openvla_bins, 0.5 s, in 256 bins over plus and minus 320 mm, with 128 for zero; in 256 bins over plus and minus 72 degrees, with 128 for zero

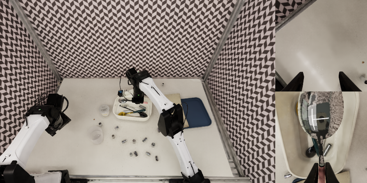R -3 61 927, -8 53 84, 8 -84 53, 10. L -413 183 795, -31 41 86, 60 -61 51, 59. Camera 877, -1 -64 -77

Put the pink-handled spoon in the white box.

128 138 139 122 131 125 0 128 128 128 128 128 128 167
